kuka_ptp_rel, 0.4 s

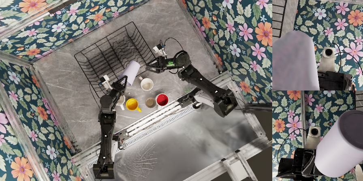R joints 12 69 37 32 -56 91, 298 -100 283, 37 93 -1, -3 0 -100, 96. L joints -29 69 48 11 29 -89, 303 40 285, 50 -84 -19, 16 -12 98, 5. Camera 170 44 1216, 5 -2 -100, -48 -87 0

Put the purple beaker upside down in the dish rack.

R: PTP_REL {A1 0.06, A2 0.04, A3 0.04, A4 -0.13, A5 -0.06, A6 0.19}
L: PTP_REL {A1 -0.17, A2 -0.24, A3 -0.09, A4 1.15, A5 -0.16, A6 -0.34}
L: GRIP(0.0)
